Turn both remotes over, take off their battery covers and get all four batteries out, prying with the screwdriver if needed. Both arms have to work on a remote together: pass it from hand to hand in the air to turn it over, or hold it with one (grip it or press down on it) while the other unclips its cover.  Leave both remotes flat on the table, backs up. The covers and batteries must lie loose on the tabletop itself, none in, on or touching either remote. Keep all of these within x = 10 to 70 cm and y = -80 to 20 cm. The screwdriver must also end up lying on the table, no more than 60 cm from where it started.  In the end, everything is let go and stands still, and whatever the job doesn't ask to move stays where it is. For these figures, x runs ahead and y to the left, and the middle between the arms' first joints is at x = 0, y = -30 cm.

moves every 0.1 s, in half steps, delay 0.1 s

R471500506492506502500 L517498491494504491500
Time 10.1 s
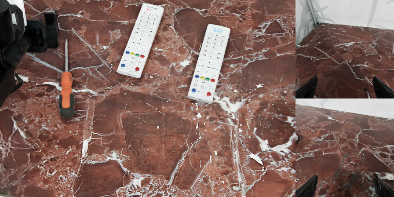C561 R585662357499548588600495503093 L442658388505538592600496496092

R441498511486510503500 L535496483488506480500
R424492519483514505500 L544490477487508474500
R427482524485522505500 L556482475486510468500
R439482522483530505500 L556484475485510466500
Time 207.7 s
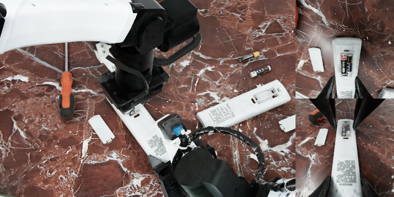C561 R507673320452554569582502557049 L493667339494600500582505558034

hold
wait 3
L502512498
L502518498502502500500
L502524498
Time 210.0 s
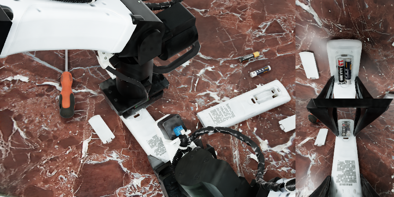C561 R507673320452554569582502557049 L494672339496600502582502557034

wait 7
L500502500500500500495
L500502500500500500495
L500502500500500500494
L500504500500500500494
L500504500500500500494
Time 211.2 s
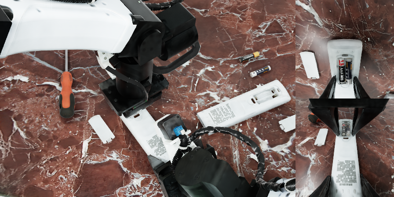C561 R507673320452554569582502557049 L494672339495600502582503557026

L500504502502500500494
L500504502502500500494
L500504500500500500494
L500504500500500500494
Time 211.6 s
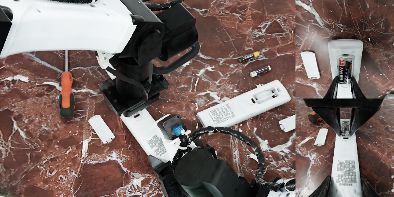C561 R507673320452554569582502557049 L494672339495600502582503557019

L500504500500498500495
L500504500500498500495
L500504500500498500507
hold
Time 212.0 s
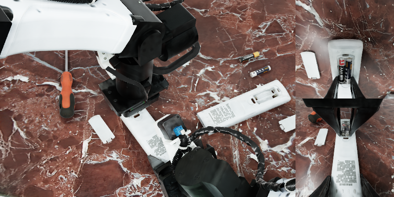C561 R507673320452554569582502557049 L494672339495600502582503557019

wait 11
L502490498
L505478495
L518456507507500503500
L528436519513498506500
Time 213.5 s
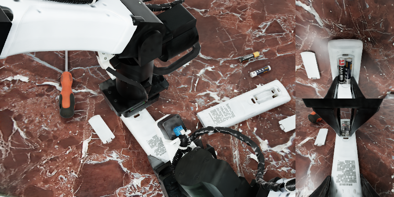C561 R507673320452554569582502557049 L494672339494600503583503556019

L541438545517498505500
R498504498 L549450572521496504500
R498504498 L529470564515494505500
R498504498 L518484562512496508500
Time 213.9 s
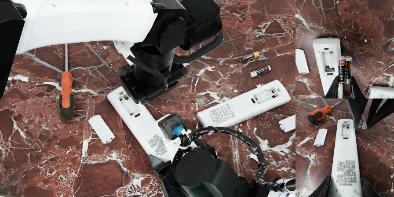C561 R507673320452554569583502556049 L503667346493599512584500555019

R498504498 L512484563510496508500
R498502498 L514478562509496506500
R498504498 L507492548509496504500
R498504498 L497506527505498503500
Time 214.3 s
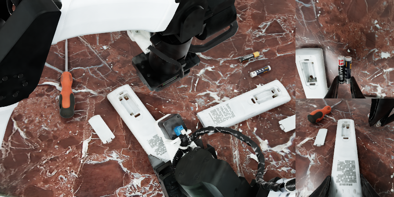C561 R507673320452554569583502556049 L506669354489598515583501556019

R498504498 L493512518
R498504498 L496516519
R498502498 L496514519
R498504498 L498504519
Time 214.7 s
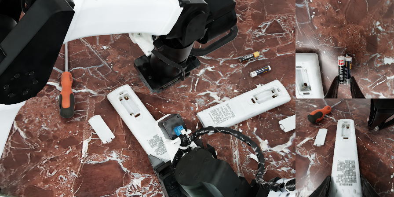C561 R507673320452554569583502556049 L506674354488598515583502555019

R498504498 L497500517506496499500
R498502498 L497498515506496499500
R498504498 L494502513
R498504498 L496504513
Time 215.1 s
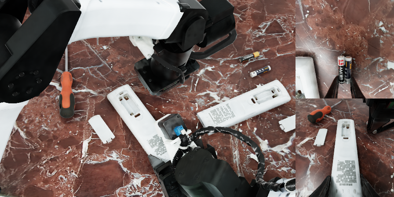C561 R507673320452554569583502556049 L506676355488598516583501555019

R498504498 L496506513
R498504498 L496504513
R498502498 L496502513
R498504498 L494500513
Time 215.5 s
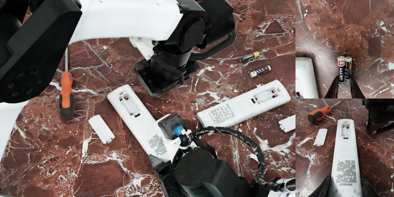C561 R507673320452554569583502556049 L506676355488598516583501555019

R498504498 L494502511
R498504498 L494500511
R498502498 L494500511
R498502498 L494500511
R498504498 L494500509
R498504498 L494500509
R498504498 L496502509
R498504498 L496500509
R498502498 L494500509
R498502498 L496500509
R498504498 L496500509
R498504498 L496500509
R498504498 L496500509
R498500500500498500521 L496500509502498502514
R500496500500498500521 L496502509502498502513
R500496500500498500519 L497468505500498500508
R495488507 L500436492
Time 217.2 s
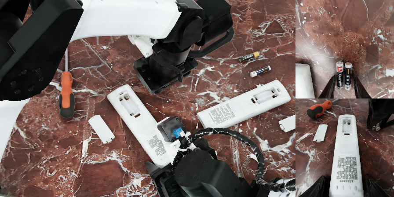C561 R507674319452557567582501557069 L505677358487598518582500557031

R497486507 L504430489
R509460492 L508402488
R520434476 L504384487
R516424477505502505500 L503396485
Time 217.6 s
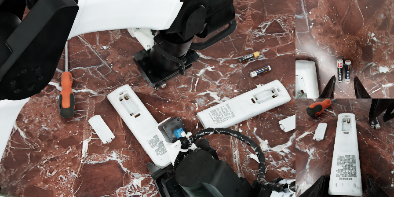C561 R511674317455561565582499557069 L506670358486598517582502557031

R493414495511502512500 L501418482
R474412513516504519500 L496442478
R466408523519504523500 L498450480
R454396527522504528500 L503450483501502494500
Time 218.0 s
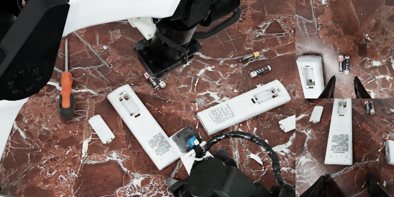C561 R518674311460569561581496558069 L505666358484597516582504557031

R447390533525504532500 L506450487501502494500
R441384534525504536500 L508454488500502492500
R440382536528504537500 L508466490500502492500
R440384536528504537500 L506486491
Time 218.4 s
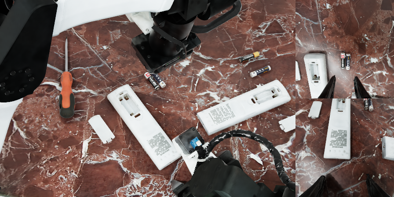C561 R519673310462570560581495558069 L505659358487597518582501557031

R438388538528504537500 L504502491
R437392541528504537500 L505510493
R437394541528504539500 L505510495
R435394541528504539500 L504510497
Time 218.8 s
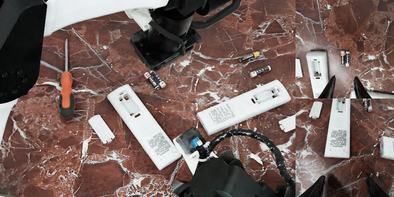C561 R519671310462570560581494558069 L505658357488598517582500557031

R435392541528504541500 L504510497
R440402538526504538500 L502508500
R453424530521502533500 L502508500
R465448519515500524500 L500508500
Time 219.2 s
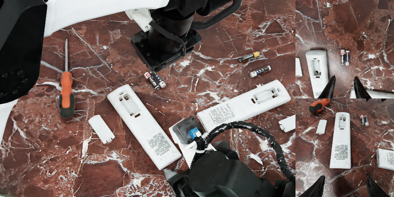C561 R515663313458563566583497556069 L505659357488598517582500557031

R472462514512500518500 L500508500
R478468510509500517500 L500508500
R481474508507498513500 L500508502
R485482507504498509500 L500508500
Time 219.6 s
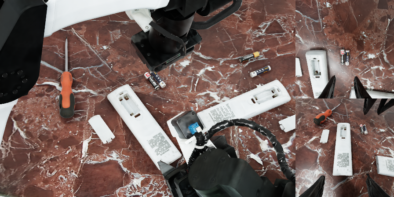C561 R512660314455558568583500556069 L505659357489598517582500557031

R491488504503498506500 L498508500
R494494501 L498506500
L498504500
hold
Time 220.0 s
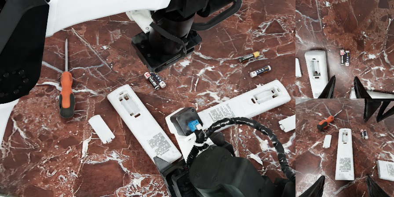C561 R511658315453555569583501556069 L505659357488598516582500557031

hold
R502504498
hold
R502504498
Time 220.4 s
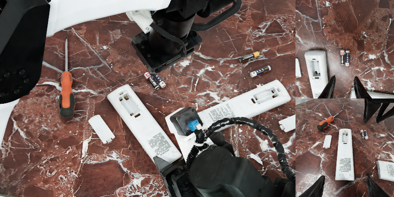C561 R511658315453555569583501556069 L505660357488598516582500557031

hold
R502504498
hold
hold
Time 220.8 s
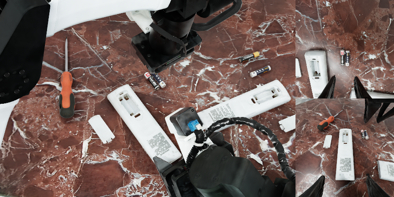C561 R511658315452555569583501556069 L505660357488598516582500557031

hold
hold
hold
hold
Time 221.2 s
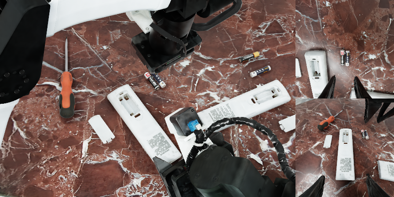C561 R511658315452555568582501557069 L505660357488598516582500557031

done
